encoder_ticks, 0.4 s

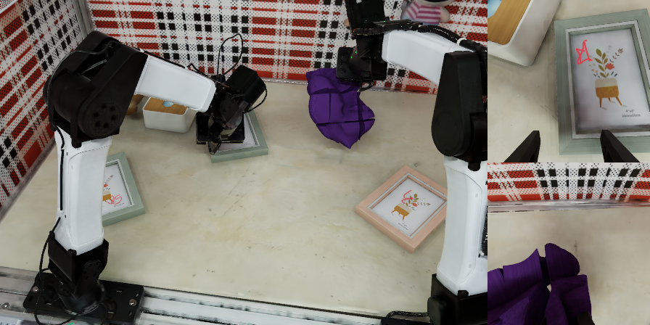R joints 20 116 100 -32 13 13, 533 -159 185, 70 1 -71, 1 -100 1, 13. L joints -33 110 70 -26 -32 -40, 411 144 70, 58 25 -77, 28 -95 -10, 52. Camera -307 -22 694, 71 10 -70, 14 -99 0
2277,3365,3191,1688,2195,2198,13,1677,3297,2849,1753,1685,1588,52

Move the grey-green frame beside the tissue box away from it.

2277,3365,3191,1688,2195,2198,0,1693,3273,2835,1784,1689,1558,53
